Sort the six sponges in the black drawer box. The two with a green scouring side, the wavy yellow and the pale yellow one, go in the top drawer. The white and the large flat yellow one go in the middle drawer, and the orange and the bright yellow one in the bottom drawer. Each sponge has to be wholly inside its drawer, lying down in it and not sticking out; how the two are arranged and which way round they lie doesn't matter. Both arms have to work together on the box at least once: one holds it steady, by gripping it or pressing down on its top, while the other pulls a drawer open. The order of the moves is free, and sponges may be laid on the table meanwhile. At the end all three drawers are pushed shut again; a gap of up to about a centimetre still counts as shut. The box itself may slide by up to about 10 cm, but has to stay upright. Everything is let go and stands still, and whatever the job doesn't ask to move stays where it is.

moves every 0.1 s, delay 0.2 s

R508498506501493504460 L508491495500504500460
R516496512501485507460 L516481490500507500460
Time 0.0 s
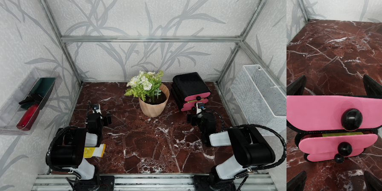C550 R583700384501538592599490503095 L430704382485542590599501516096

R517494520501482508470 L522472485500510500460
R506491526502479508490 L527468483500513500460
R489493529502481506495 L529475480497514501460
R482499528501486504500 L530481478494515501472
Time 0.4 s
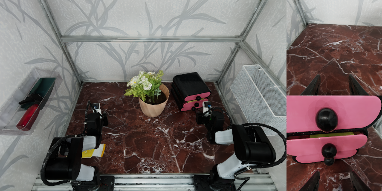C550 R592700387494538592600496508049 L433696380490539592599500511038

R484502518500491502500 L523491484493511501489
R490502514499495501500 L524487486494512501500
R492499513500497501500 L527481487495512501500
R493499514 L529473486497513501500
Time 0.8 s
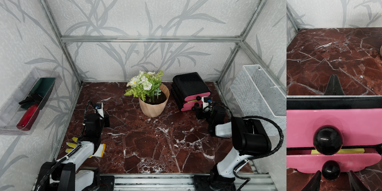C550 R590699395481536591598500520047 L441689374501540592600500499000

R493500514 L532467486499514500500
R495501512 L533470485498514501500
R496500513 L535474484497515501500
R497500510 L537474484498515501500
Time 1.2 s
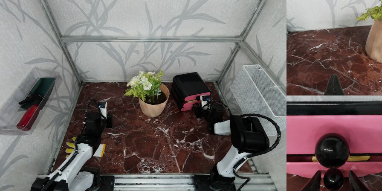C550 R588699398479535591598500522047 L449681370512541590599500487000

R498500508 L537474485498515501500
R498500505 L537473485499514501500
R500501498 L538473486499514500500
R502501491 L539473487500513500500
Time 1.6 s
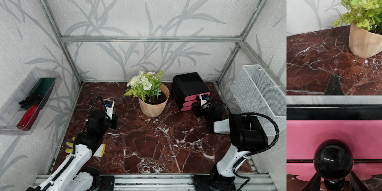C550 R587699399479535591597500523047 L461675365526544586596500471000

R503502484 L538474488500513500500
R504502479 L539475490500512500500
R505495480 L539477492500512500500
R506491483504499500500 L539477492500511500500
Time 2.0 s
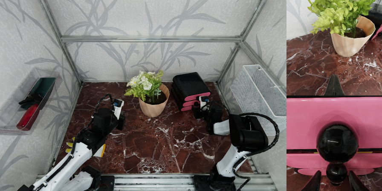C550 R587702396479539590597501523047 L475668360540545580590500455000

R504495487506499500500 L539477494500511499500
R502500489508498500500 L540476496500511499500
R502504491509498500500 L540477498501511499500
R502510495509498501500 L542477501501512498500
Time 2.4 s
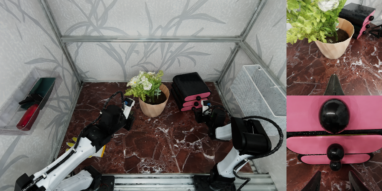C550 R589703390479538590598502522047 L488664357550546573582501443000

R501511498509499501500 L543478503501512498500
R500508500510499501500 L544478505501512498500
R500499501509499500500 L545479507502511498500
R500492502508499500500 L545479510502509498500
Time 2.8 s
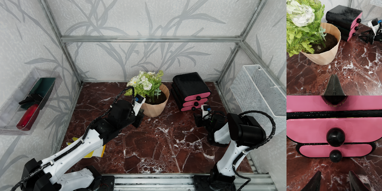C550 R589710387478535591597502523047 L501660358558548566575500434000

R501487503507500501500 L543480512502508498500
R501492502504500501500 L542480516503505498500
R501497500 L542482519503503497500
L538483519503502497500
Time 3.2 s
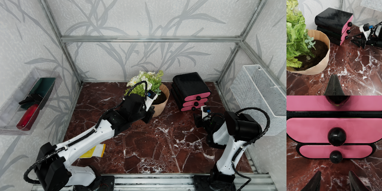C550 R589709387478529593597500523047 L514658362563549560569499428000

L537485523503501497500
L536484527504500497500
R499502499 L534484526504499497500
R499502500 L534486527503499497500
